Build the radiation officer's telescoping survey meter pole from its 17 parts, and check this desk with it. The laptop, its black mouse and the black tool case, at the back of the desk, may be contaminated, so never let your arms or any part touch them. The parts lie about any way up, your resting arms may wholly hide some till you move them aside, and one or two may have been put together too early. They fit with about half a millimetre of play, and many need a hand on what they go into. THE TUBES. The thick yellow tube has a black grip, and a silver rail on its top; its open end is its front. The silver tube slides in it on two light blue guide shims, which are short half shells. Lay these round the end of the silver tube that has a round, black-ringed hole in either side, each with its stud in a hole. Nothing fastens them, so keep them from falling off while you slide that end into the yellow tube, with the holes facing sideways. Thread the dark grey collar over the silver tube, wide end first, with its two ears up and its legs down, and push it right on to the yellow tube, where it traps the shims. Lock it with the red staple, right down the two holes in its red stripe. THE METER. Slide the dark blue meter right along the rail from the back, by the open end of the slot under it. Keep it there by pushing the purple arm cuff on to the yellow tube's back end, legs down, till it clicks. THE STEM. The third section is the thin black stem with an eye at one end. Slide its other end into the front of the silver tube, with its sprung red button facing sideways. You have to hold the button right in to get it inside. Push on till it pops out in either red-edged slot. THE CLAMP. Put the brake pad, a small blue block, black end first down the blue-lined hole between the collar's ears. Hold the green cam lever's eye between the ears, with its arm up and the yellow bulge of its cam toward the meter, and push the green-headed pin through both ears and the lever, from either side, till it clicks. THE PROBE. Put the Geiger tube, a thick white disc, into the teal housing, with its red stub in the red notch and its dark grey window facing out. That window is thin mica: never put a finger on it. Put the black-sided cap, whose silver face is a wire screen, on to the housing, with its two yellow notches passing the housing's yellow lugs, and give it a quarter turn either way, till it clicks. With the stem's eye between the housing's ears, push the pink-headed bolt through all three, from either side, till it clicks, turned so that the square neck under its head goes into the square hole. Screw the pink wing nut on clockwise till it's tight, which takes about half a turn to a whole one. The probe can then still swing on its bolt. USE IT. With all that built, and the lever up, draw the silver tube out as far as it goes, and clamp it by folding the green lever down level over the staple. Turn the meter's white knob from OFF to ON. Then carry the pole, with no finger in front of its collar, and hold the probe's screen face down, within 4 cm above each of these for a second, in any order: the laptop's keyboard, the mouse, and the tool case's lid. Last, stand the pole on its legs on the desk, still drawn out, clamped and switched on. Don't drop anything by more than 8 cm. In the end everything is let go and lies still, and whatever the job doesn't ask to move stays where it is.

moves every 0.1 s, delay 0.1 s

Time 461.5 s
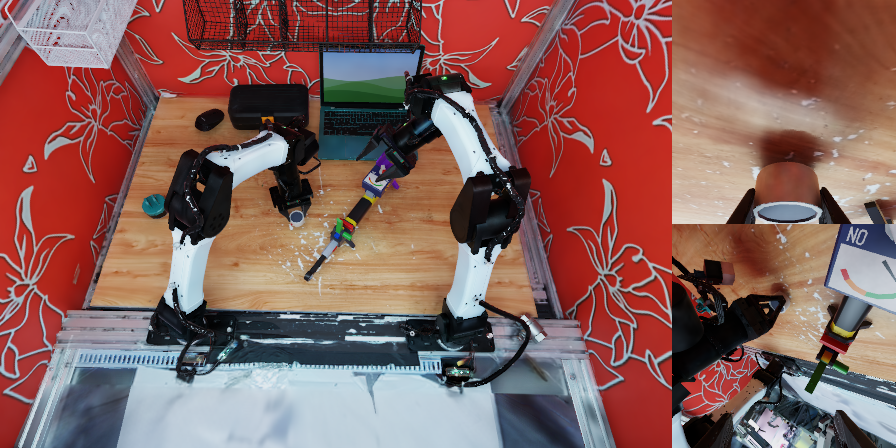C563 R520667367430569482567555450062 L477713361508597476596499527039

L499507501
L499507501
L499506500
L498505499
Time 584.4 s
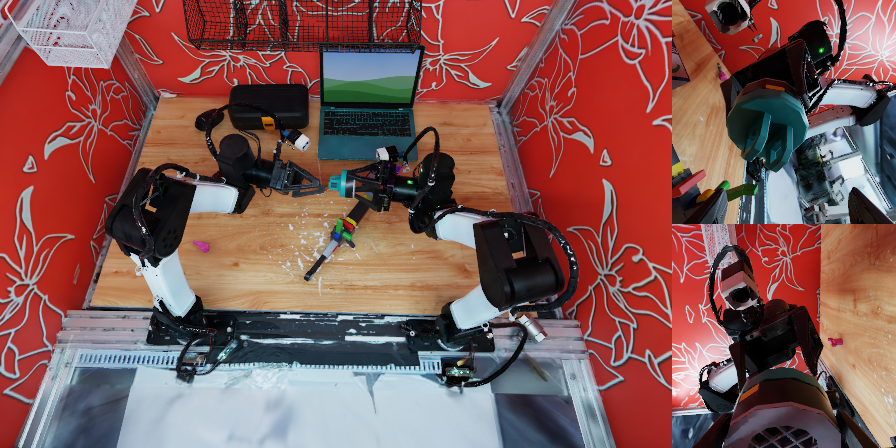C563 R508669359401503516502600495063 L498666356596498473486410458076

L502508529506483497500
L503508531505482497500
L504506532505482496500
L501506534503481497500
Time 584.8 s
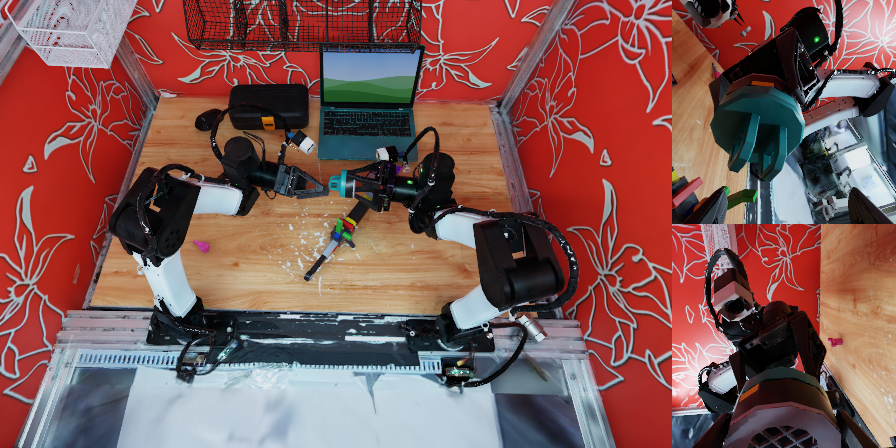C563 R508669359401503516502600495063 L500666354595498470483414453076

L499506535502481497500
L497505536501480497500
L496505536501480498500
L496505536501481498500
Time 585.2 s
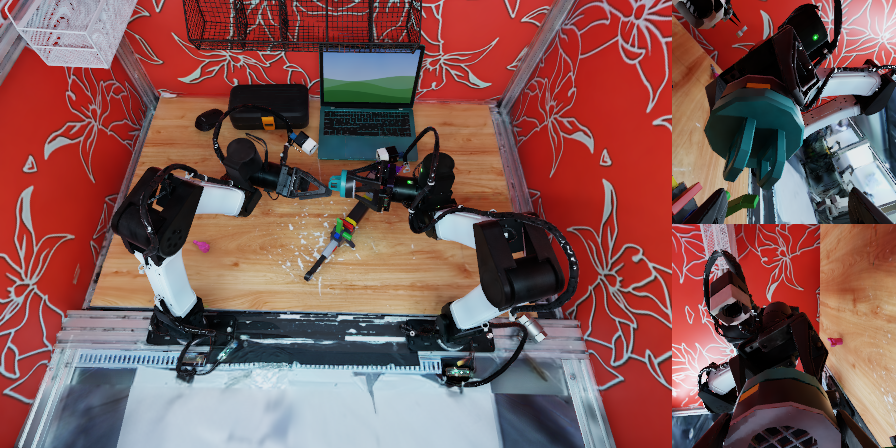C563 R508669359401503516502600495063 L501666353595497470482415451076

L496506536500481498500
L497506533499482498500
L497503529499484498500
L498499523500487498500
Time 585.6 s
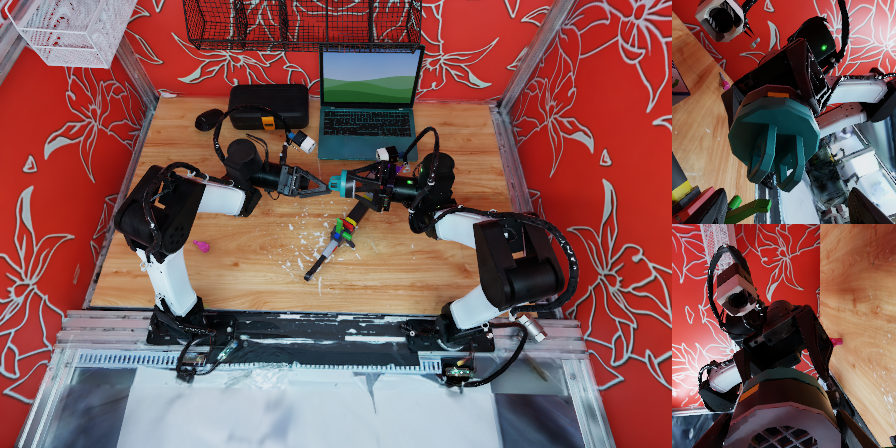C563 R508669359401503516502600495063 L501668357597497476485415450076

L500497515501490498500
L501498510500493499500
L500499507500495499500
L500499503
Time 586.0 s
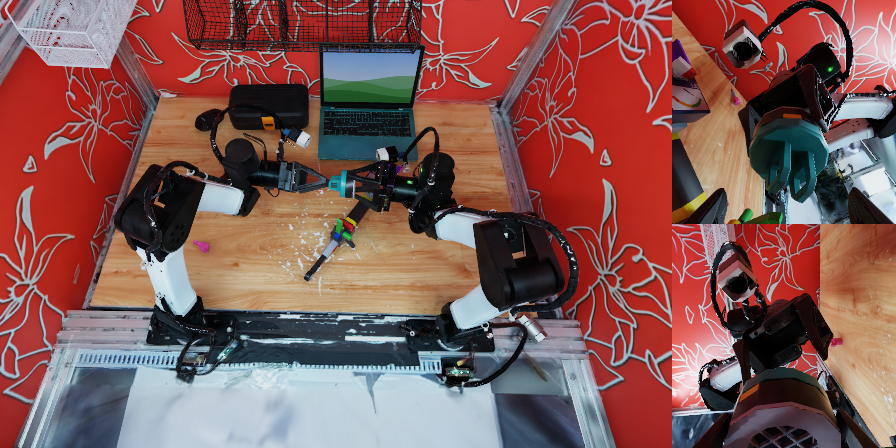C563 R508669359401503516502600495063 L501668362599496484488415448076

hold
hold
L499501498
L499501498
